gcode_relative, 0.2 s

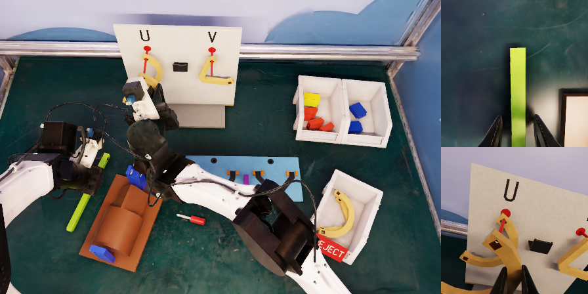R 503 112 198, 100 -2 1, -2 -97 25, 13. L 367 281 17, 33 -10 -94, -29 -96 0, 35. Camera -2 -3 859, 48 -4 -88, -2 -100 3

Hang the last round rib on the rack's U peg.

T1 G91 G1 X-0.1 Y0.3 Z0.3 A0.0 B0.0 C0.0 S0.0
T2 G91 G1 X0.0 Y0.0 Z0.0 A0.0 B0.0 C0.0 S35.3
